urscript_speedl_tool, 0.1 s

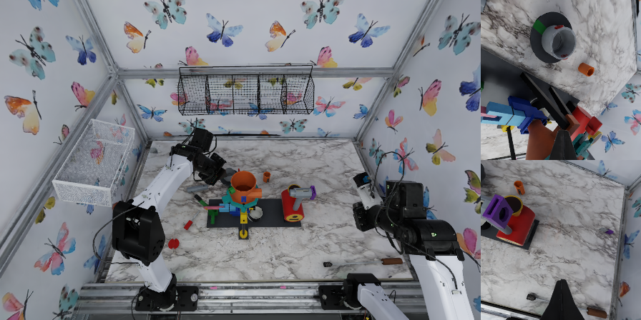R 350 618 317, -7 76 64, 95 -15 28, 0. L -62 689 492, 48 83 29, 58 -54 61, 0. Camera 881, 0 77 63, 100 0 0

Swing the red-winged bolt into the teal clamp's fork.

speedl(in_tool([-0.037, 0.109, 0.091, -0.22, -0.25, 0.54]), a=5) # right
rq_move(255) # right
speedl(in_tool([0.004, 0.011, 0.039, -0.02, -0.06, -0.48]), a=5) # left
rq_move(255) # left
